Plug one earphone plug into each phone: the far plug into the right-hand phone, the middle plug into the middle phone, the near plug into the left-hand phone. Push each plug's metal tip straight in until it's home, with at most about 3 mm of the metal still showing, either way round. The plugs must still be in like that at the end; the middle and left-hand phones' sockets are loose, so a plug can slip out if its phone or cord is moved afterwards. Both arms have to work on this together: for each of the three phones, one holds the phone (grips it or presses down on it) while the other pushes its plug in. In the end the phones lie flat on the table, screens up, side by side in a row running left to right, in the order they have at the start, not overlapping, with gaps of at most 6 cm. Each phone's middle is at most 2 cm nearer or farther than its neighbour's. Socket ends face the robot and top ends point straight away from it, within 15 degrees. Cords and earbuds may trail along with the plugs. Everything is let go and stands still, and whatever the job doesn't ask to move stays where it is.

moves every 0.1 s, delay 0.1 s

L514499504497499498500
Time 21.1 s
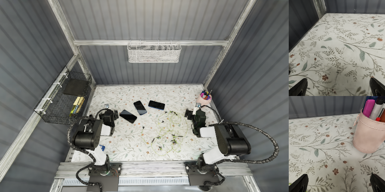C551 R597702379520538590598497479094 L424709381466542584594511533095

L529497508495498496500
L540494512493497495500
L526491509496495496500
L520492505495492496500
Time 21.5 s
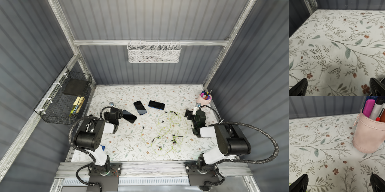C551 R597702379520538590598497479094 L435709384470548583595510529095

L520495503493491495500
L530493507492491495500
L523493505494493496500
L521501502492492497500
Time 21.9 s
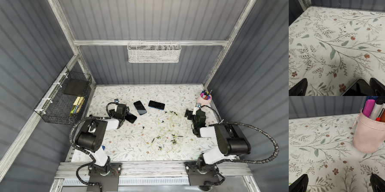C551 R597702379520538590598497479094 L445705388471553580595506531095

L521510500489491497500
L530509504488492497500
L523505502491494498500
L521507500491493498500
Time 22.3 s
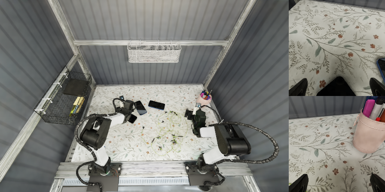C551 R597702379520538590598497479094 L456705391471560575594503534095

L521511500490492498500
L530513505489492497500
L522510501492494498500
L522510499491493498500
